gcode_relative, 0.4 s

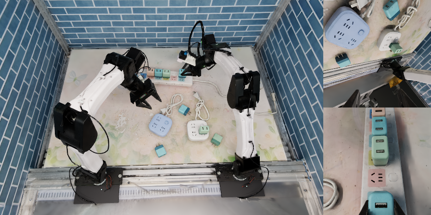R 501 -96 85, 8 70 -70, 99 -13 -1, 26. L 252 59 206, -23 -59 -77, 36 -79 49, 48. Camera -131 50 901, 46 -3 -89, -3 -100 1

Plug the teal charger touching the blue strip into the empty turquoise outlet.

T1 G91 G1 X-0.4 Y-0.4 Z-5.9 A-0.3 B1.0 C0.0 S0.0
T2 G91 G1 X0.0 Y0.0 Z0.0 A0.0 B0.0 C0.0 S46.7
